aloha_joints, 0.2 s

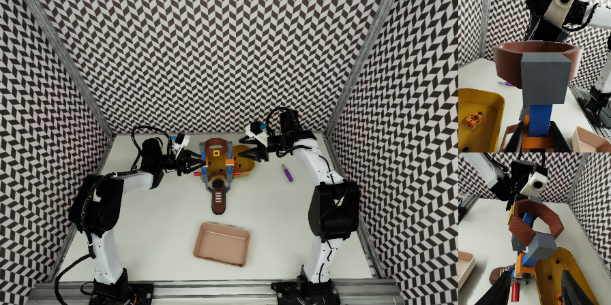R joints 5 107 95 -40 -69 -58, 413 -102 272, 11 95 -29, 99 -8 12, 50. L joints -13 114 65 47 76 -18, 400 44 214, 1 -100 0, -94 -1 34, 25. Camera -114 -56 892, 63 0 -77, -1 -100 -1
[-0.224, 1.987, 1.136, 0.826, 1.329, -0.307, 0.27, 0.091, 1.865, 1.650, -0.697, -1.203, -1.020, 0.54]

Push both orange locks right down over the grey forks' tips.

[-0.217, 2.026, 1.190, 0.805, 1.354, -0.464, 0.00, 0.070, 1.809, 1.407, -0.393, -1.241, -0.879, 0.48]
